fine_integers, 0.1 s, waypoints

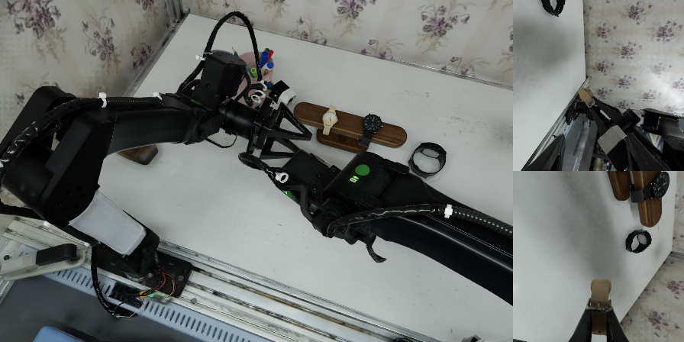R 206 -77 153, 57 -26 -78, 68 -39 62, 13. L 266 64 186, -1 -99 -17, 2 -17 99, 58. Camera -100 14 714, 47 17 -87, 33 -94 -1
20601,-7735,15310,21849,12929,5088,1349,26582,6378,18594,17403,91,-287,5819

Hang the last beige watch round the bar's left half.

20825,-7313,16154,20599,13749,5992,860,26440,4844,18704,16269,-266,-605,5918
